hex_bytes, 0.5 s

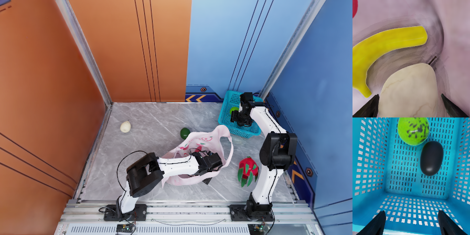R 390 770 598, 10 92 37, 97 -1 -25, 72. L 137 860 307, 15 97 22, 80 1 -60, 83. Camera 905, 1 78 63, 100 -1 0

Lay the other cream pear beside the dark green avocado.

7AD7B47A980B8057D83D580380280B808802804596
